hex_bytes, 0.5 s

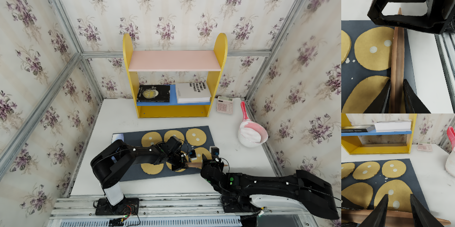R 203 775 366, -6 38 92, 100 3 6, 42. L 91 833 342, 68 74 1, 4 -3 -100, 23. Camera 874, 0 76 65, 100 -1 0

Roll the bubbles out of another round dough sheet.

8087F97FF8077FF80C88C7FE7F77FD8027F3804FFF
